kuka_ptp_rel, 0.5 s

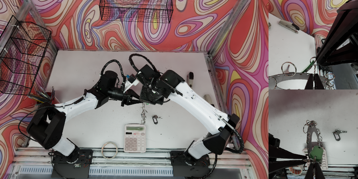R joints 49 90 96 -78 4 58, 227 -73 236, 23 16 -96, -17 -97 -20, 2. L joints -35 91 53 11 63 -10, 232 -41 212, -18 -96 -21, -82 3 57, 2. Camera -123 -5 932, 50 0 -87, 1 -100 1

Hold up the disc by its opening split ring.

R: PTP_REL {A1 0.50, A2 0.00, A3 0.00, A4 -0.02, A5 0.15, A6 0.48}
R: GRIP(0.0)
L: PTP_REL {A1 0.13, A2 -0.05, A3 -0.34, A4 0.74, A5 -0.33, A6 -0.42}
L: GRIP(0.0)
